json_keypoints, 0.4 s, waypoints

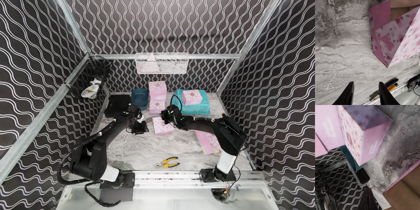R 405 21 110, 65 51 -55, -58 -13 -81, 0. L 271 142 102, 5 -45 -89, 0 -89 45, 40. Camera -60 72 799, 63 -3 -78, -5 -100 0
{"right": {"points": [326.3, -40.6, 176.6, 410.6, 22.5, 118.2, 399.1, 19.8, 102.0]}, "left": {"points": [264.6, 195.3, 209.2, 271.0, 114.9, 115.4, 270.8, 168.7, 88.5]}}

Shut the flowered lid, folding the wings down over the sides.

{"right": {"points": [329.8, -40.8, 159.4, 408.2, 21.8, 92.8, 395.4, 18.6, 77.7]}, "left": {"points": [264.9, 195.1, 209.5, 271.1, 114.9, 115.5, 270.9, 168.6, 88.8]}}
